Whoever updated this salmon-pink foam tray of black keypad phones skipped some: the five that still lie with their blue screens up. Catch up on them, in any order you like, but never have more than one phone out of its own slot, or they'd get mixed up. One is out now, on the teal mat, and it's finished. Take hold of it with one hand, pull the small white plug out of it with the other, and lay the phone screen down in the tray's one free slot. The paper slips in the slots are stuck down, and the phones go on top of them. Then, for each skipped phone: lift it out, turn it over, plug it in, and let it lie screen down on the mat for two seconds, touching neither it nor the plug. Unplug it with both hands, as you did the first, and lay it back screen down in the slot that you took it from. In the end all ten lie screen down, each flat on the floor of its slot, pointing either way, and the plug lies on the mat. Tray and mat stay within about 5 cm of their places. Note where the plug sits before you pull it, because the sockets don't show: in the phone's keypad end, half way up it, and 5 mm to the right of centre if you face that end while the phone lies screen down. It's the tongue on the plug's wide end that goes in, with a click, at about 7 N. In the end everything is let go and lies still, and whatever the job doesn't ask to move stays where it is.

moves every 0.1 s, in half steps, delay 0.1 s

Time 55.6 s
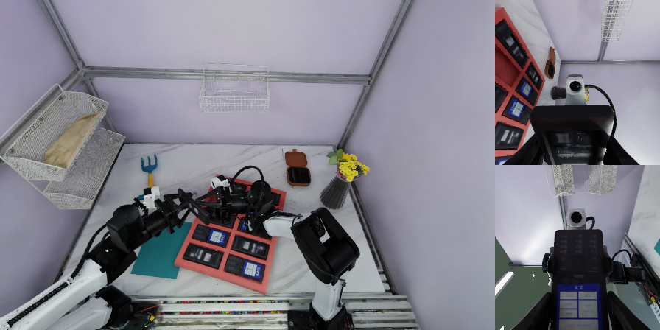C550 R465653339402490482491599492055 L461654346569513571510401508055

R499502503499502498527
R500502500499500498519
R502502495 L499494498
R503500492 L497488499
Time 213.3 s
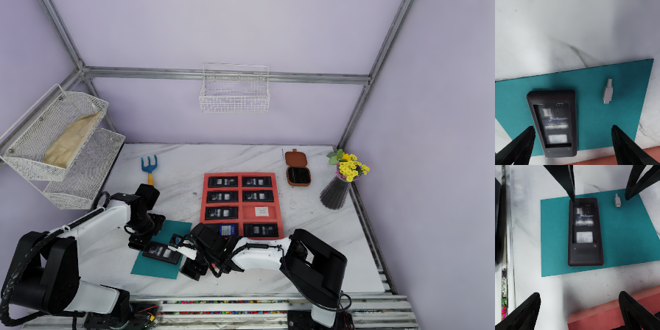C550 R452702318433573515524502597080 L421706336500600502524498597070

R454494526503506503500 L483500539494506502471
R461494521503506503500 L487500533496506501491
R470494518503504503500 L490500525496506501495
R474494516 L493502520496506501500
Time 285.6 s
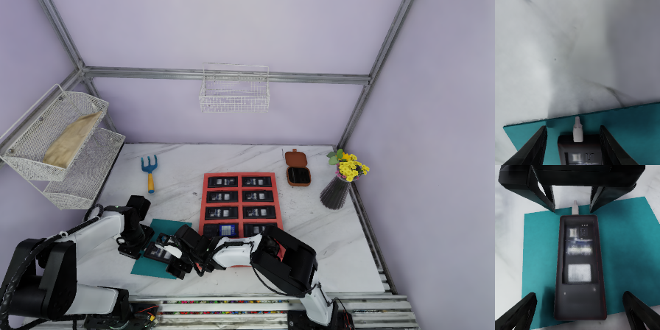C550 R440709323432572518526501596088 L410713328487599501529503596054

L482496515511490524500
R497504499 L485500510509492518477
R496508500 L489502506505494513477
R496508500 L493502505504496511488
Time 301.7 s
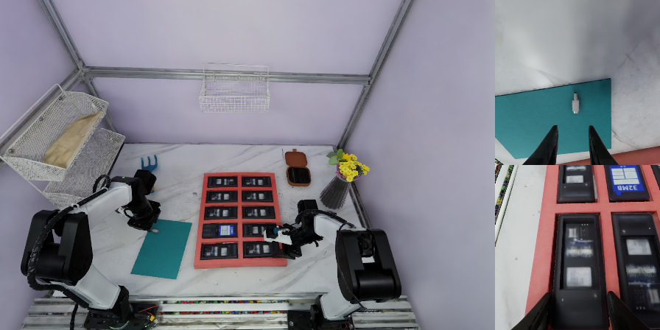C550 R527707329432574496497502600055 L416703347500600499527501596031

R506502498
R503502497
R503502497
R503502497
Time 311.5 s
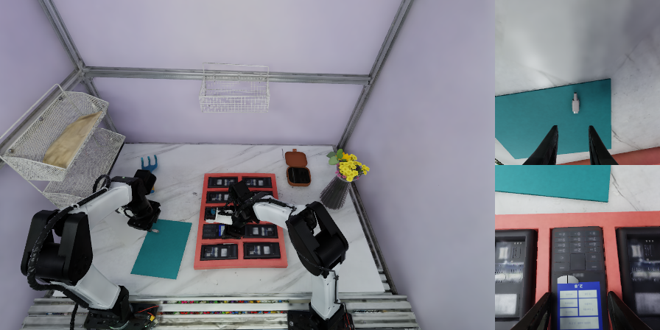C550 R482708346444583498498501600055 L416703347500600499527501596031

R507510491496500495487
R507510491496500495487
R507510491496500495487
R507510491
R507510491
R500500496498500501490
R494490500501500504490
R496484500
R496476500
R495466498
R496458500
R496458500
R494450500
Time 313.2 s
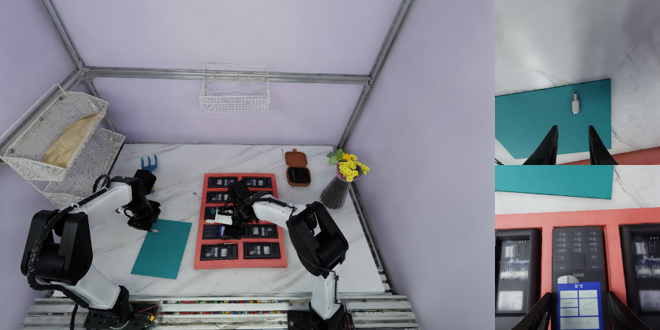C550 R482707345446584496499504600055 L416703347500600499527501596031

R488430509508498510490
R488428509508498510490
R486430509508498510490
R487432511509498512490
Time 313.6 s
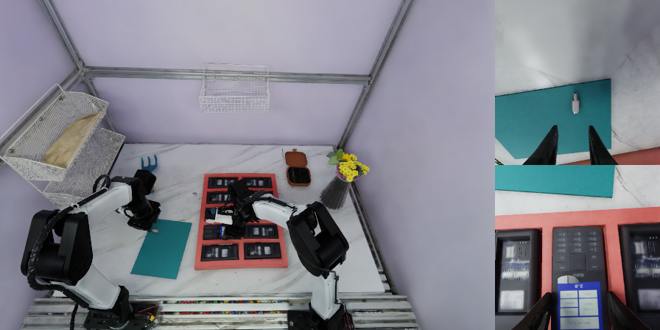C550 R483706345447585495499505600055 L416703347500600499527501596031

R485436512509498514490
R483438513511498513490
R483438513511498513490
R484442515511498513490
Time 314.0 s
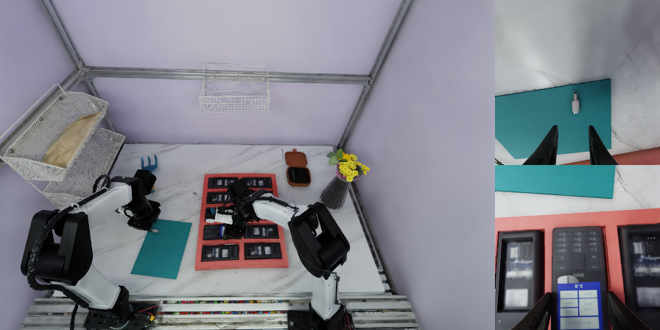C550 R483704344448585495499505600055 L416703347500600499527501596031

R485462512509498512490
R491488505502498506490
R496504501
R497506503
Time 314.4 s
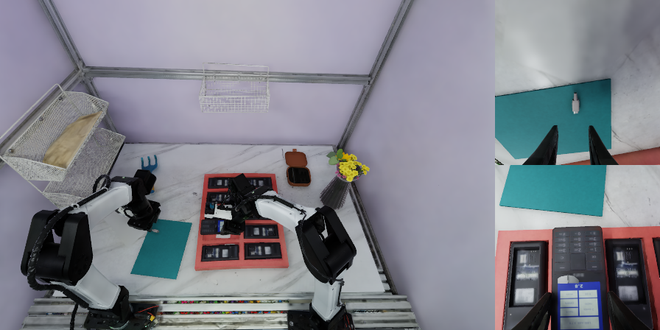C550 R481697345444583498498501600055 L416703347500600499527501596031

R497508503
R499508503
R499508503
R499508503
R501508502
R501508502
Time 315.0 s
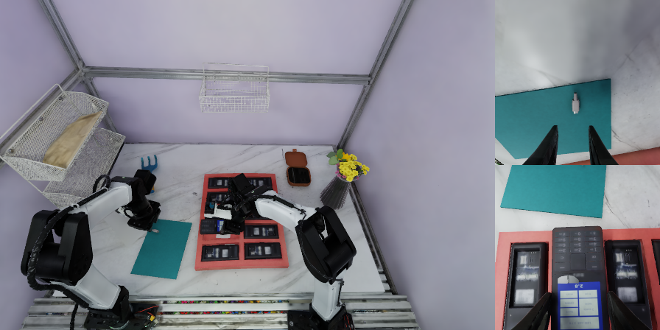C550 R481697346443582498498501600055 L416703347500600499527501596031

R500506500
hold
hold
hold
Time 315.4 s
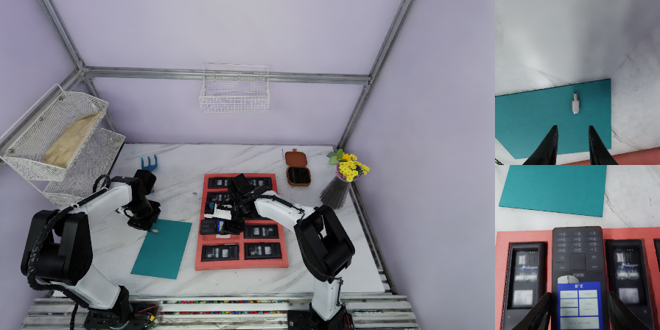C550 R481698346443582498498501600055 L416703347500600499527501596031

R499494498494508507490
R497486497487514511490
R494480496482520515490
R495476491479522519490
R495470491474528523490
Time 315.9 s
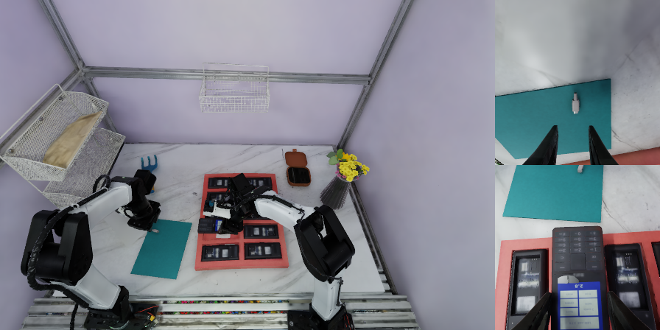C550 R479697346439580497502505600055 L416703347500600499527501596031

R495460491469532527490
R491444493466534530490
R489436493465534532490
R487434494464534535490 L512486498511504494540
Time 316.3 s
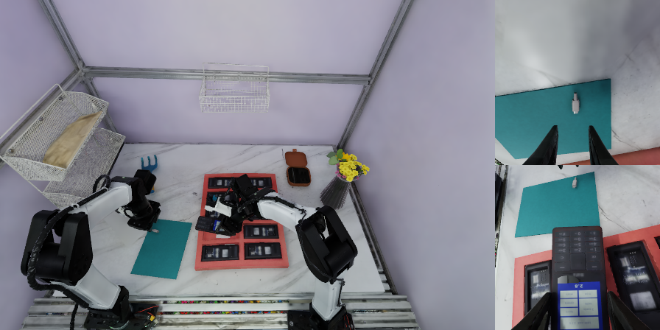C550 R478694345431572495514521597055 L416703347500600499527501596031

R488438492461532534490 L521472494521508488540
R488438492460530534490 L535454491533512479540
R487436494460528534490 L546436491543516473521
R487434494460526536490 L552432495549518471512
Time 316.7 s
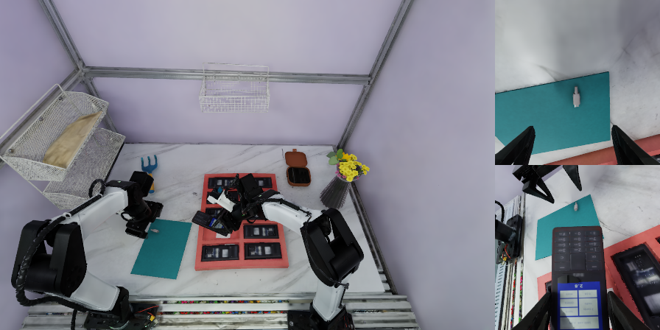C550 R476688344421561493524542588055 L418700345504600508528491596085

R487432494460524536490 L558434495550520468500
R486430492458520537490 L560438494548522469500
R487428494458518535490 L562436496550522468500
R487426494458516535490 L562434500550524468500
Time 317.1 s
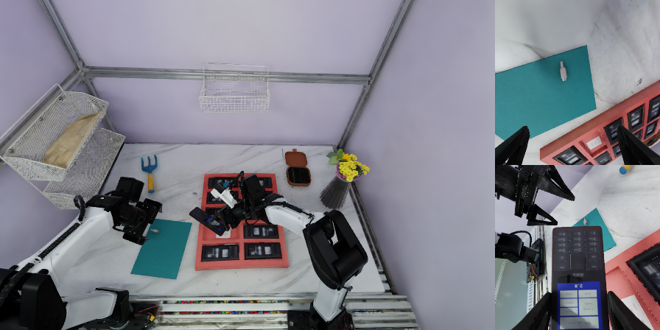C550 R473683343412547491526563573055 L423691343517594530532466589091

R489426493458516535490 L564432499552524468500
R489424493458514535490 L562430500552524468500
R490422495458512535490 L564428499554524467500
R490420497459510533490 L564422499554524467500
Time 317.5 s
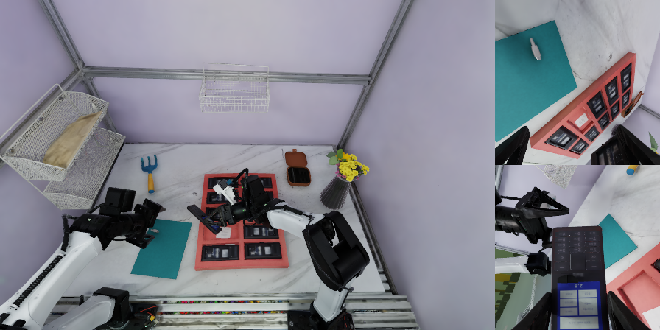C550 R471677342406532488521582554055 L430682341531582548532443576091

R490420495459508533490 L564420499556524466500
R492424495460506530490 L564416499556524466500
R491426493459504528490 L563416498556522466500
R491430493459502526490 L563412498558522465500
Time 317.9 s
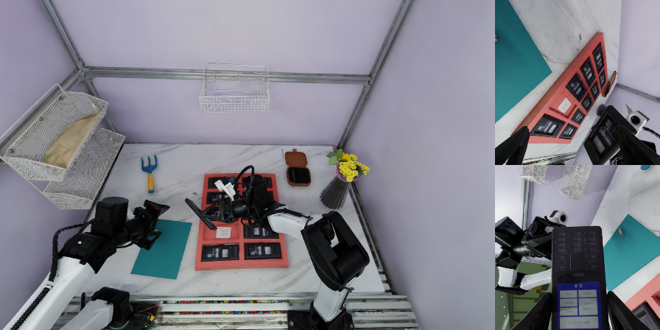C550 R469669341402516487511594533055 L437674339546564562530423557091

R491436493458500524490 L561408498558522465500
R488444492455498523490 L559404497559522465500
R485450489454498520490 L559398497559522465500
R487452488456498519490 L559406499556520466500
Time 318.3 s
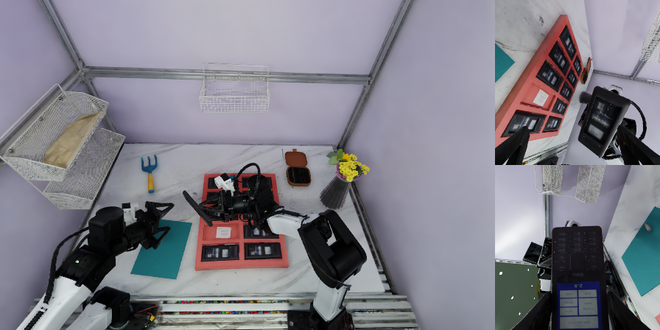C550 R467661341401502484500599512055 L445665338558541570522409535091

R489450489460498517490 L557410504551518470500
R495464493471500513490 L555422516542514476500
R499476496482502509490 L548434525535508480500
R499484498492504507490 L534448523527504486500
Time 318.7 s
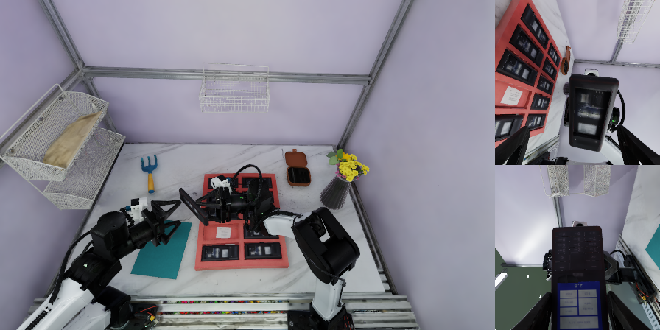C550 R465656340402493482494600494055 L453659339568524569515403519091

R499490498498504505490 L525458521523502487500
R500496500 L522456518521500488500
L521460516519502488500
L522464513518502491500
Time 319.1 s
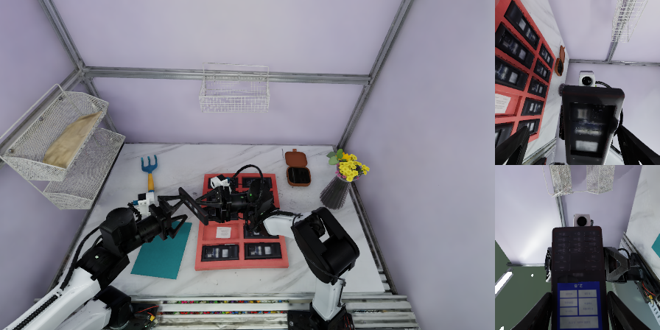C550 R465654339402491481493599492055 L457658343569520570513402515091

L514464508516502492500
L515460505518502491500
L517462506516502492500
R500496500 L520462507516504492500
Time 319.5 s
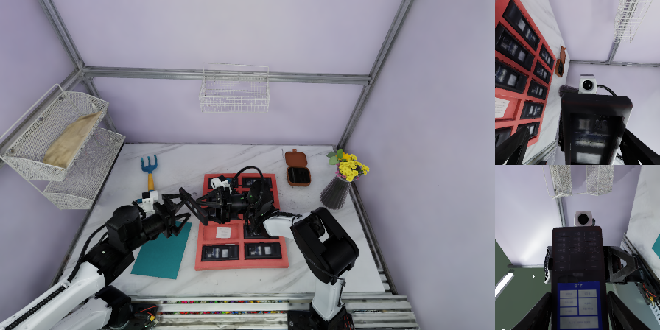C550 R465654339402491483492599491055 L458659345568521570514402515091

L517460506515504490500
L511456502515504490500
L510456498515504490500
R499496498 L509460496514504492500
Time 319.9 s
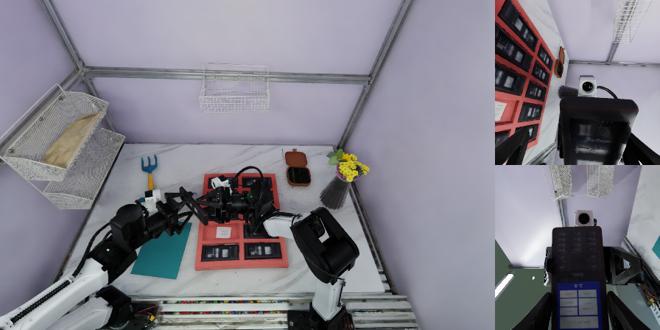C550 R465654340402490484492599491055 L460660346568520570513402515092

R499496498 L509460496514504492500
L509460496514504492460
L507462497512502493460
R500494500 L503474497509502495467
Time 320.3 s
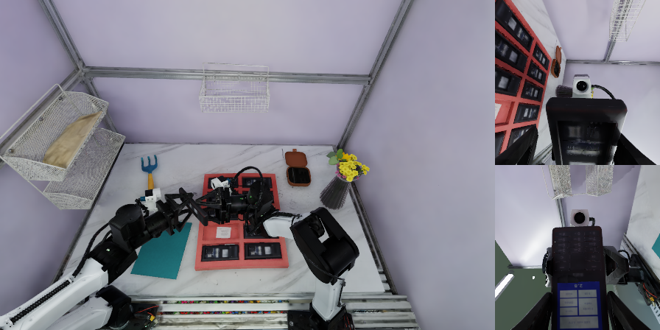C550 R465655339402491483492599490055 L461657346569516570512401511064

R501494502 L502492495501502497485
R501494502 L501492497501502497486
R501494502 L501492497501500497486
R501494502 L499492498
R501494502 L499492498
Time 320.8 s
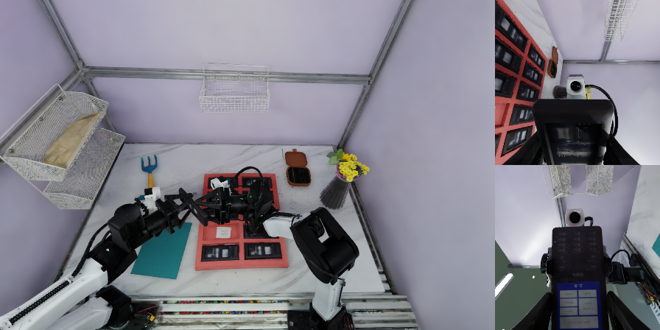C550 R465655339402491483492599491055 L461655346569515571511401510055

R501496504 L499494498
R501496504 L500494500
R501496504 L500494500
R501496502 L500494500
L500494500
L500496500
L500496500
L500496500
L500496500
L500496500
L502496499
L502496499
L502496499
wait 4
R501498502500500500527
R501498502500500500527
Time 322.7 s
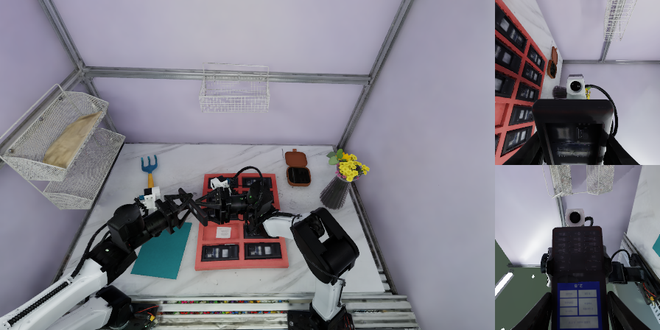C550 R465654339402491483492599492058 L461655346569514571510401510055

R500500500497500499519
R500504496495498498500 L499512503501500508490
R500506496495498498500 L499518503500500511490
R500506496495498498500 L499518503500500511490
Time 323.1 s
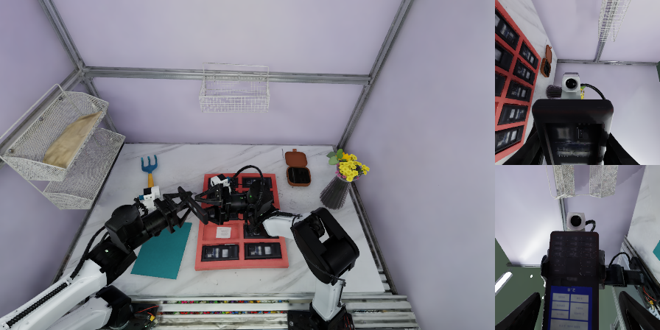C550 R465653340402490484491599494080 L461652346570510571505401509055

R500508496495498498500 L499518503500500511490
R500508496495498498500 L499518503499500509490
R511508507495498498500 L492514495498500507490
R521510516495498498500 L485508489
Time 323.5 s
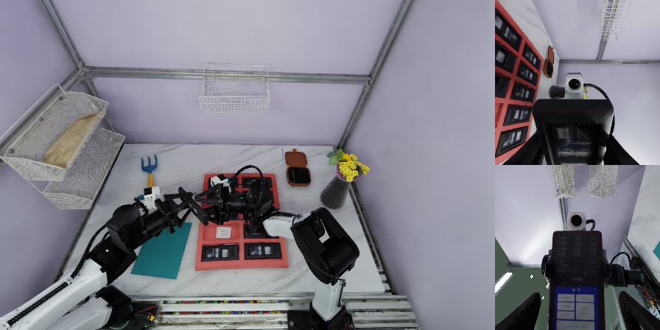C550 R465653340402490484491599494080 L461654346570512571509401508055

R527516520500498496500 L477508479493500505490
R529522519507500495500 L468512478489496504490
R517534506517500494500 L464532477478494510490
R508544493524502491500 L463546480468492516490
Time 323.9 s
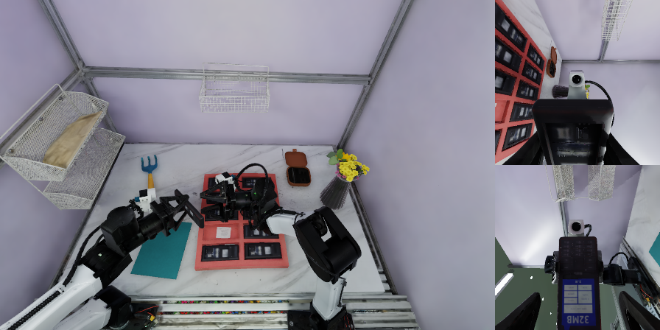C550 R468654343402491485492600495080 L458654343569515571511401510055

R500554478531504486500 L461560483459488522490
R497560469539506483500 L459566481453486524490
R494560468544508481500 L456574480449484528490
R487564466547508478500 L450580480447482529490
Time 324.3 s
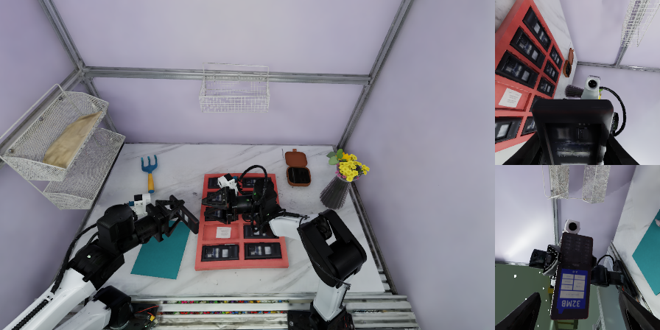C550 R469659341401498486497599510080 L453659341564532570519405526055

R488570468548508473500 L448580481447480531490
R489576470547508472500 L445584480447480531490
R493576471548506469500 L445588478446478531490
R493578471547504467500 L442584477446478531490
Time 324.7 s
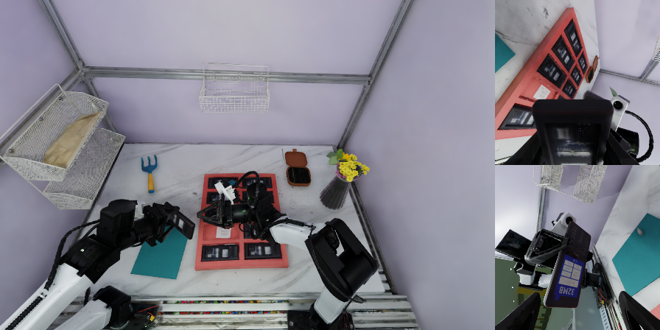C550 R467665336401510491507594533080 L447667338554555564528417548055

R495576470547502465500 L443578474447478531490
R497574469547500465500 L443574474447478531490
R497572469546498463500 L442574471450478532490
R499572470546498463500 L442572471450478532490
